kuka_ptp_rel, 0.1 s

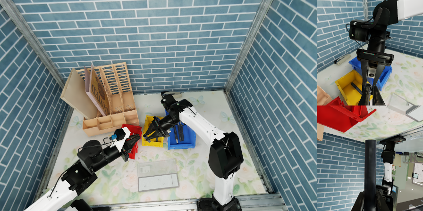R joints 27 111 98 -66 -62 94, 280 9 220, -33 83 -45, -90 -42 -13, 14. L joints -40 55 39 8 14 5, 243 47 292, 58 -80 -14, -81 -58 -5, 4. Camera -61 -36 888, 62 -2 -79, -6 -100 -2

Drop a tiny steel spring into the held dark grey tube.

R: PTP_REL {A1 -0.24, A2 -0.30, A3 -0.78, A4 0.53, A5 -1.18, A6 0.95}
R: GRIP(0.0)
L: PTP_REL {A1 -0.03, A2 0.64, A3 0.13, A4 1.14, A5 -0.31, A6 -0.68}
L: GRIP(0.9)
